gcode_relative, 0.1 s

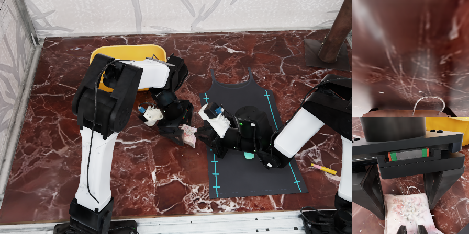R 270 28 39, 50 76 -41, 83 -55 0, 13. L 291 73 14, -15 -34 -93, 92 -40 0, 60. Camera -315 130 883, 61 -3 -79, -5 -100 0

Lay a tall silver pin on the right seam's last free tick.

T1 G91 G1 X1.7 Y2.6 Z-0.7 A0.0 B0.0 C0.0 S12.0
T2 G91 G1 X0.0 Y0.0 Z0.0 A0.0 B0.0 C0.0 S41.9
